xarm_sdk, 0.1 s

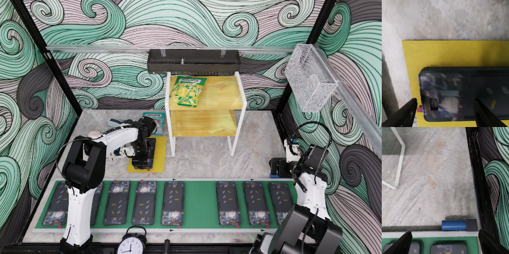R 314 -432 142, 69 1 -72, 0 -100 -1, 89. L 394 156 30, 5 7 -100, 100 0 5, 70. Camera -130 -60 887, 65 -1 -76, 0 -100 1
right.set_servo_cartesian([314.4, -432.5, 141.7, -178.9, -43.5, -0.8])
right.set_gripper_position(822)
left.set_servo_cartesian([393.6, 156.4, 30.1, 177.3, -4.2, 90.2])
left.set_gripper_position(648)

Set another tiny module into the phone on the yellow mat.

right.set_servo_cartesian([314.5, -432.4, 141.8, -178.9, -43.6, -0.7])
right.set_gripper_position(823)
left.set_servo_cartesian([397.4, 181.0, 62.5, 177.5, -3.6, 80.9])
left.set_gripper_position(595)
